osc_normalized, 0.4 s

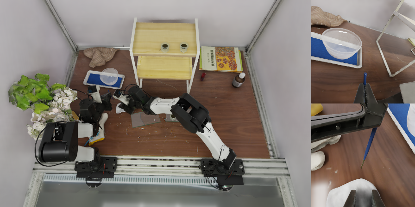R 322 213 20, 24 78 -58, 95 -31 -2, 23. L 343 270 93, 91 -28 -31, -17 -93 34, 2. Camera -146 -8 949, 46 3 -89, 2 -100 -2

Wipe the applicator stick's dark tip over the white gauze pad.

[-0.004, -0.011, -0.115, -0.004, -0.004, 0.003, 0.52, -0.050, -0.071, -0.055, -0.009, 0.005, -0.031, 1.00]
